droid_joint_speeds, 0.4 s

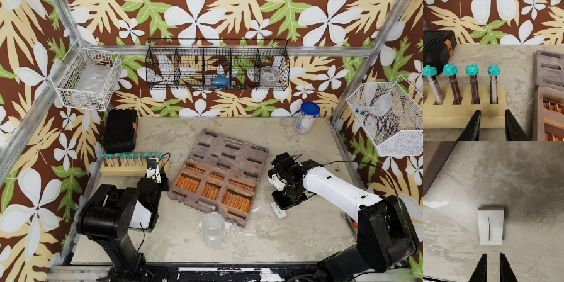R joints 22 88 58 -58 2 0, 238 -205 64, 1 -1 -100, 39 -92 2, 17. L joints -8 99 15 71 -10 -1, 380 276 81, 97 1 -25, 1 -100 0, 26. Camera -116 60 885, 63 0 -78, 0 -100 0

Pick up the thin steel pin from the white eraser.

[0.00, -0.01, -0.04, 0.03, 0.01, 0.01, 0.83, 0.00, 0.00, 0.00, 0.00, 0.00, 0.00, 0.73]
